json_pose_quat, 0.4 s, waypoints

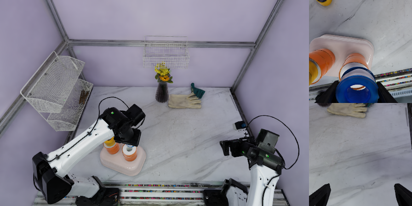R 207 -333 191, 69 12 -71, 17 -99 0, 95. L 202 150 205, 20 -4 -98, -21 -98 0, 53. Camera -139 36 880, 65 0 -76, 1 -100 0
{"right": {"position": [0.207, -0.333, 0.191], "rotation": [0.031, -0.922, -0.080, -0.379], "gripper": 0.095}, "left": {"position": [0.202, 0.150, 0.205], "rotation": [0.011, 0.990, -0.103, 0.101], "gripper": 0.053}}

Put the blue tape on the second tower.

{"right": {"rotation": [0.032, -0.921, -0.081, -0.379], "gripper": 0.096}, "left": {"position": [0.188, 0.160, 0.210], "rotation": [0.008, 0.990, -0.094, 0.102], "gripper": 0.041}}
